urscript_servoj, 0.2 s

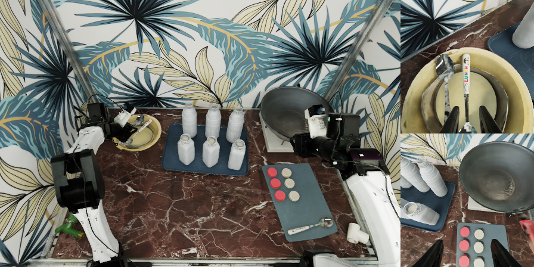R joints 2 68 75 -48 -5 -4, 343 -280 287, 73 11 -67, 14 -99 0, 58. L joints 13 117 89 -24 33 39, 521 335 118, 62 -41 -66, -58 -81 -4, 26. Camera -97 51 884, 61 -1 -79, 0 -100 1
servoj([0.0367, 1.1891, 1.3165, -0.8350, -0.0790, -0.0781]) # right
rq_move(93) # right
servoj([0.2231, 2.0376, 1.5501, -0.4128, 0.5792, 0.6757]) # left
rq_move(183) # left

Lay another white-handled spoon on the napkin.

rq_move(92) # right
servoj([0.2343, 2.0577, 1.5743, -0.4551, 0.5882, 0.6590]) # left
rq_move(181) # left
